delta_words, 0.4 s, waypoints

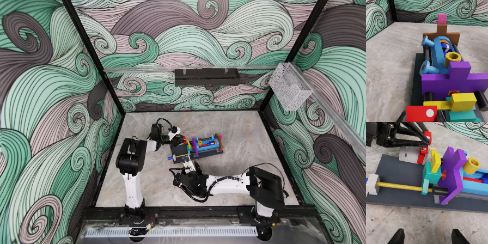R 27 798 351, -5 48 88, 94 -27 20, 49. L -17 801 522, 96 22 18, 19 -1 -98, 29. Camera 905, -2 77 64, 100 2 0

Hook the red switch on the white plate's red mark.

R right 0 open 1 L left 2 down 10 tipnear 1 close 29
